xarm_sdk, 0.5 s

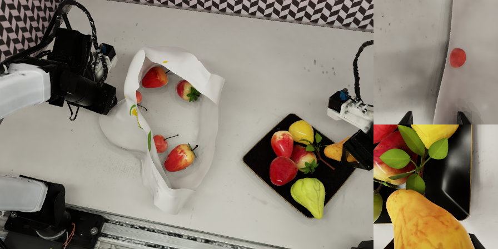R 238 -289 96, 8 14 -99, 76 -65 -4, 56. L 291 277 70, 48 -11 -87, -21 -98 0, 39. Camera -129 -12 690, 53 11 -84, 20 -98 -1
right.set_servo_cartesian([238.1, -289.3, 95.5, -177.9, -9.2, 49.2])
right.set_gripper_position(524)
left.set_servo_cartesian([290.8, 277.4, 70.1, 179.8, -29.6, -12.0])
left.set_gripper_position(364)

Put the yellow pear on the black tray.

right.set_servo_cartesian([241.4, -291.5, 45.8, -177.8, -9.0, 49.8])
right.set_gripper_position(470)
left.set_servo_cartesian([288.7, 276.1, 31.5, 179.7, -29.4, -12.0])
left.set_gripper_position(370)
